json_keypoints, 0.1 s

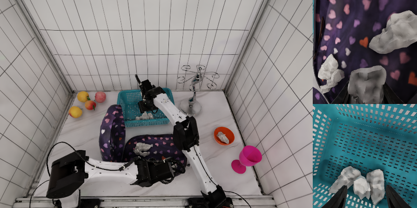R 505 1 95, 34 24 -91, 38 -92 -10, 59. L 168 -48 60, 55 -14 -82, -78 -43 -45, 41. Camera -125 -58 887, 64 0 -76, -1 -100 0
{"right": {"points": [463.5, -27.7, 204.3, 489.5, 37.6, 99.3, 519.6, -35.5, 91.4]}, "left": {"points": [101.7, -31.2, 158.3, 144.0, -60.9, 45.8, 191.7, -34.6, 73.4]}}

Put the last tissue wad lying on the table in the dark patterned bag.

{"right": {"points": [455.8, -20.5, 164.4, 472.5, 41.5, 55.7, 501.8, -31.3, 47.3]}, "left": {"points": [111.5, -36.2, 137.4, 173.7, -57.3, 36.5, 188.8, -48.3, 45.9]}}
